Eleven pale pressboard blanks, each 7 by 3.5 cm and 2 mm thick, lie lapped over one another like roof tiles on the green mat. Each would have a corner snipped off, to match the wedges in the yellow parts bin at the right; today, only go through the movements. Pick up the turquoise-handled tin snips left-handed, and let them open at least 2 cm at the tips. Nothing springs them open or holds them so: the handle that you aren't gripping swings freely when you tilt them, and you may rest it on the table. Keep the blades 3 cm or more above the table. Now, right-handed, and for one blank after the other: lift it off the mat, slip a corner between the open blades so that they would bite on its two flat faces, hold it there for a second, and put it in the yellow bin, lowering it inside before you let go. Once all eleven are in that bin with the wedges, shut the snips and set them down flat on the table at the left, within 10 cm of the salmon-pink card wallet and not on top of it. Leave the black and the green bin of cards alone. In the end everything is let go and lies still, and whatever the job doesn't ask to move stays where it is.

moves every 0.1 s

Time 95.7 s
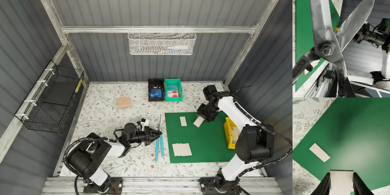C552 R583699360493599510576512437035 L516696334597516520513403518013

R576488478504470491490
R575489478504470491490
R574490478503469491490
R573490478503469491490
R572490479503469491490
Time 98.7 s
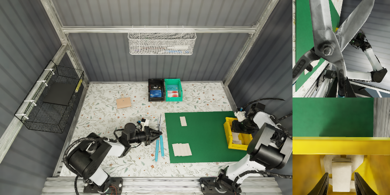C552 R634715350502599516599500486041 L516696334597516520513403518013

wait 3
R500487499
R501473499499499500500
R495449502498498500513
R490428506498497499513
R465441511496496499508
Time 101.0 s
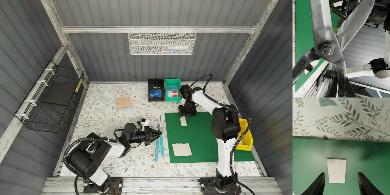C552 R560719378501600499600499505053 L516696334597516520513403518013

R492500502498502499500
R495499499
R497498498
R497498499
R497498499
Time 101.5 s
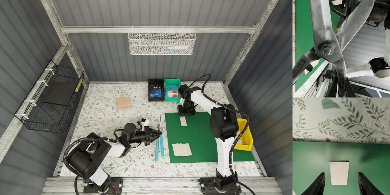C552 R559719379501600498600499504053 L516696334597516520513403518013

R497498499
R497498499
hold
hold
hold
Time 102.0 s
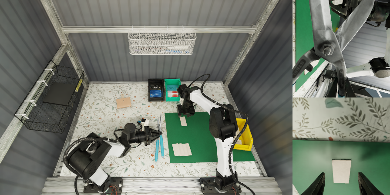C552 R558718378501600497600499503053 L516696334597516520513403518013

hold
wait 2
R501505501
R501509501502500500500
R501512501
R501514500
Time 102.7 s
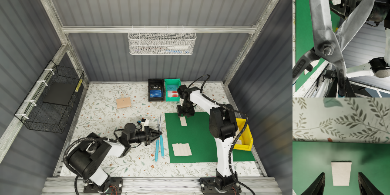C552 R558720378502600497600499503053 L516696334597516520513403518013

R501513501502501500500
R501512501
R501513501502501501500
R501511500
R501508501
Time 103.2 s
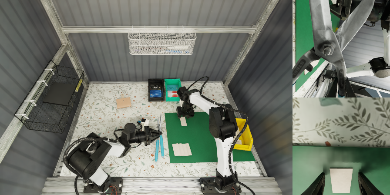C552 R558723378501600499600499502053 L516696334597516520513403518013

R501505500
R501504500
R501504499
R501503499
R501502499
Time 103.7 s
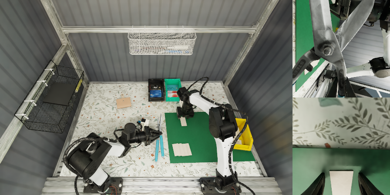C552 R558724379501600499600499502053 L516696334597516520513403518013

hold
hold
hold
hold
hold
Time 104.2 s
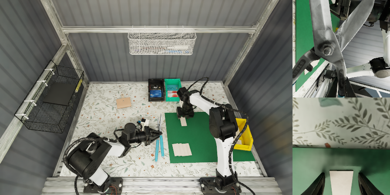C552 R558724379501600500600499502053 L516696334597516520513403518013

hold
hold
R500501499500500499473
R500501499500500499473
R500501499500500500484
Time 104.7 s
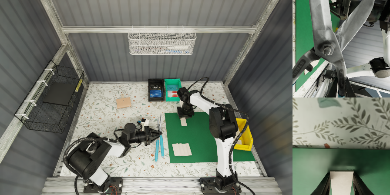C552 R558724379501600500600499502035 L516696334597516520513403518013

R501501499499500500492
R501501499499500500492
R500501499499500500492
R500489499499503501490
R500477499499507501490
R496460497499516504490
R492443498501523506490
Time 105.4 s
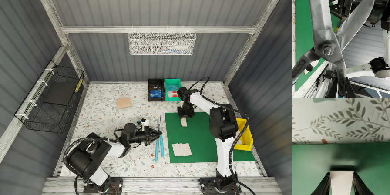C552 R558722377501600497600499494035 L516696334597516520513403518013

R486444497503529508490
R482449494503532509490
R479458491503533509490
R475466490503533509490
R473470489503533509490
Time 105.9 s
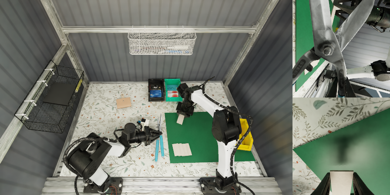C552 R553712374493600499590505457035 L516696334597516520513403518013

R474472489504534509490
R474472493505535510490
R474471495506535510490
R474471497506532510490
R474472499506530509490
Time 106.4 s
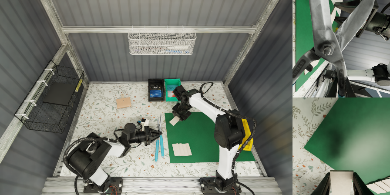C552 R545709367487599503566511426035 L516696334597516520513403518013

R470473501505523507490
R466473503505517506490
R466473505505510504490
R469474508506506503490
R478481507504504502490
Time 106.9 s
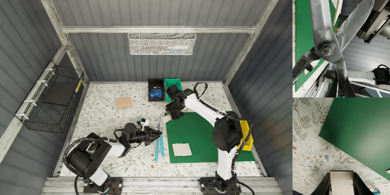C552 R533703366481598509552518417035 L516696334597516520513403518013

R485490504501503500490
R490492503
R491491503
R493490503
R495489503503500499490
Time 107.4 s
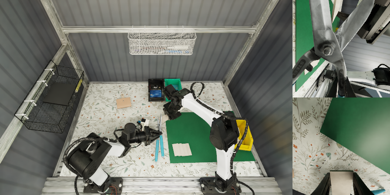C552 R530703366482598508550516415035 L516696334597516520513403518013

R497490504503500499490
R498490504503499499490
R498490504503499499490
R497490504503499499490
R498492504503499499490
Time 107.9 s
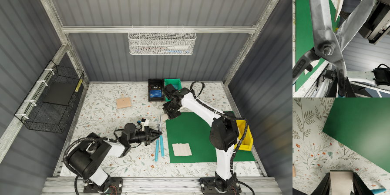C552 R529702367482598510550518415035 L516696334597516520513403518013

R499496502
hold
hold
hold
hold
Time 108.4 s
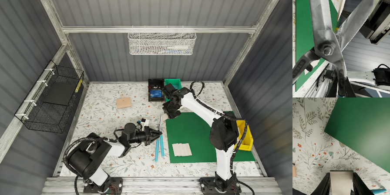C552 R529701367483598511551518416035 L516696334597516520513403518013

hold
hold
hold
hold
hold
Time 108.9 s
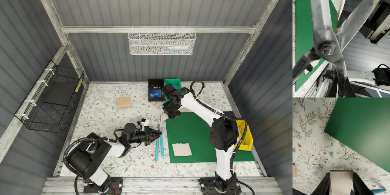C552 R529701367483598511551518416035 L516696334597516520513403518013

hold
hold
R512502500500499500490
R525504499500497499490
R550504495501492497490
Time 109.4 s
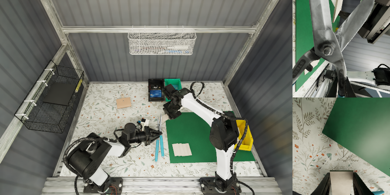C552 R532704366485598508553515417035 L516696334597516520513403518013

R570498491502488496490
R579484489505484497490
R578476488508479497490
R575478485507476496490
R575484482506474494490
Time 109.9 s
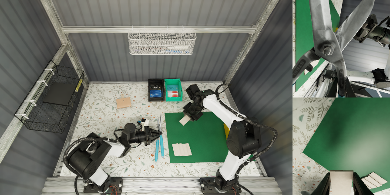C552 R564701364489599509567514427035 L516696334597516520513403518013

R576488480504474493490
R577489478503473492490
R577488477503472492490
R577488476503472491490
R576489475503472491490
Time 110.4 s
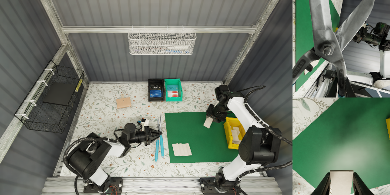C552 R596698359495599510584510446035 L516696334597516520513403518013

R575489475503471491490
R574490476503471492490
R573490476503471492490
R567502479503472492490
R561513484504473492490
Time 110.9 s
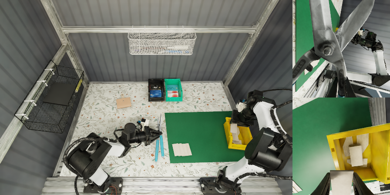C552 R628696351502599511595502469035 L516696334597516520513403518013

R539530493504478495490
R520546498502484497490
R504548502502489499490
R500540504503494500490
R502525507505497499490
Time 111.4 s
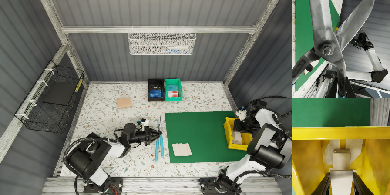C552 R634712348502599510599499484035 L516696334597516520513403518013

R502517507505499499490
R501510505505499500490
R499507502503500501490
R498504501
R497504499
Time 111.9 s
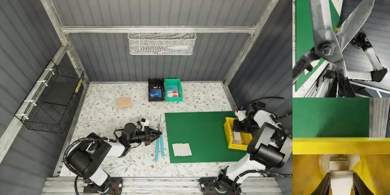C552 R635714350504599513599498485035 L516696334597516520513403518013

R497504498
R497503498
R497503499
R497501500
R498500500
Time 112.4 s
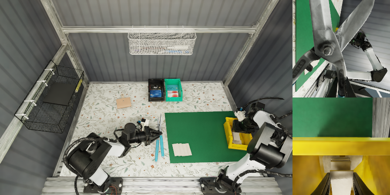C552 R635715350503599514599499485035 L516696334597516520513403518013

hold
hold
hold
hold
hold
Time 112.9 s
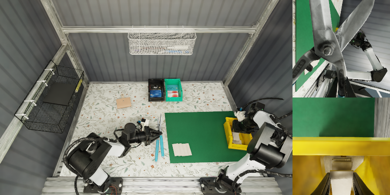C552 R634715350502599514599500485035 L516696334597516520513403518013

R500499500500500499514
R500499500500500499506
hold
hold
hold
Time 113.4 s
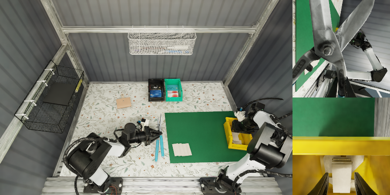C552 R634715350502599514599500485041 L516696334597516520513403518013

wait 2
R501485500
R501472500499499499500
R495449499499498498513
R488430498499496497513
R460445490497495497508
R435468482494494498500
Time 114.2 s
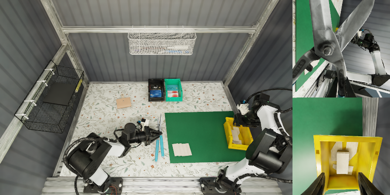C552 R629697352506598517599495491053 L516696334597516520513403518013

R418496474490495500500
R418509471489498500500
R425516474491501499500
R429517477493503498500
R431518480495504497500
